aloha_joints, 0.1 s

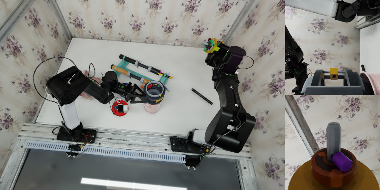R joints -16 76 55 8 -16 105, 430 -372 295, 98 3 -20, -20 32 -92, 60. L joints -37 105 33 74 72 89, 180 -33 165, -33 -94 0, 1 -1 -100, 56. Camera -188 -47 839, 50 3 -87, 9 -100 2
[-0.649, 1.837, 0.579, 1.293, 1.259, 1.548, 0.67, -0.272, 1.323, 0.961, 0.135, -0.275, 1.831, 0.71]

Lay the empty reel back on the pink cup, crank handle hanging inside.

[-0.651, 1.871, 0.570, 1.333, 1.259, 1.549, 0.53, -0.272, 1.323, 0.961, 0.135, -0.275, 1.831, 0.63]
